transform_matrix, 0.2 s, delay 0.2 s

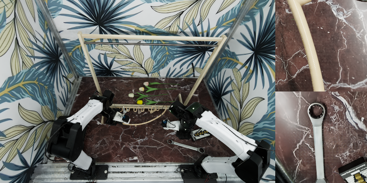R 161 -202 158, -1 -9 -100, 95 -31 2, 41. L 248 138 114, -11 -54 -84, -92 38 -12, 7. Camera -109 60 881, 62 -2 -79, -1 -100 2
right matrix: 0.309 0.951 -0.011 0.161 0.947 -0.308 -0.090 -0.202 -0.089 0.017 -0.996 0.158; gripper: 0.041
left matrix: -0.379 -0.919 -0.111 0.248 -0.756 0.377 -0.536 0.138 0.534 -0.119 -0.837 0.114; gripper: 0.007

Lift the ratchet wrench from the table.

right matrix: 0.289 0.957 -0.036 0.155 0.952 -0.291 -0.091 -0.203 -0.097 -0.008 -0.995 0.156; gripper: 0.043
left matrix: -0.398 -0.888 -0.231 0.222 -0.770 0.461 -0.441 0.136 0.498 0.003 -0.867 0.059; gripper: 0.000
